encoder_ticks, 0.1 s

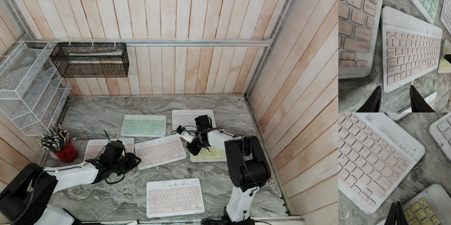R joints 12 105 59 -22 -19 -40, 365 -169 32, 27 39 -88, 82 -57 0, 0. L joints -32 88 33 5 11 -57, 280 87 45, 43 -50 -75, 20 -76 62, 41. Camera -119 -60 908, 63 -2 -78, -2 -100 0
2190,3239,2715,1797,1837,1597,0,1679,3047,2421,2109,2176,1400,41

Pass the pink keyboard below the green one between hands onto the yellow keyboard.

2193,3247,2710,1810,1837,1600,0,1686,3061,2417,2125,2181,1404,42
